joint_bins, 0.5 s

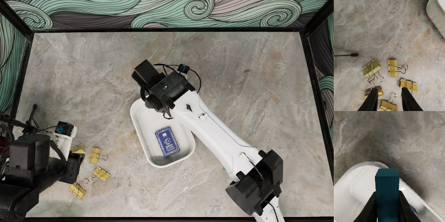R joints 41 134 128 -74 16 64, 400 -18 104, 29 -11 -95, -40 -92 -2, 23. L joints -8 57 45 -53 2 4, 230 263 128, 42 -10 -90, -23 -97 1, 36. Camera 166 -4 753, 30 1 -95, 0 -100 -1

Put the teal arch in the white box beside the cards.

142 148 145 127 130 142 0 128 128 128 128 128 128 99
